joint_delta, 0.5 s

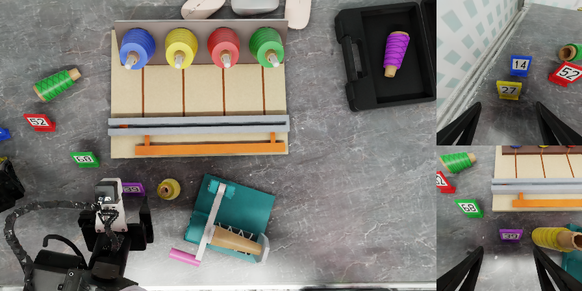R joints 75 135 115 -56 38 70, 226 157 74, 64 2 -77, 2 -100 -1, 78. L joints 24 68 20 7 -1 2, 280 439 58, 66 34 -67, 43 -90 -4, 85. Camera 278 -4 719, 10 -3 -99, 0 -100 3

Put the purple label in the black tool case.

R499504509486500500501 L500500500500500500501
